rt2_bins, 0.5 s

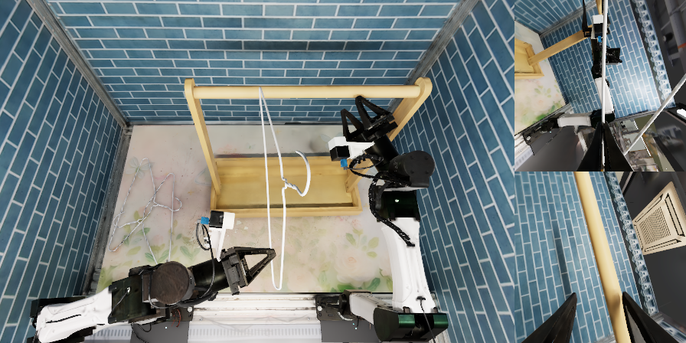R 413 -227 530, 82 51 28, -18 -23 96, 59. L 94 -26 483, 35 -94 -5, -32 -17 93, 3. Camera 0 0 1038, 44 -1 -90, -1 -100 1

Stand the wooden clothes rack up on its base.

0 117 95 133 155 148 140 98 116 88 111 127 143 118 255
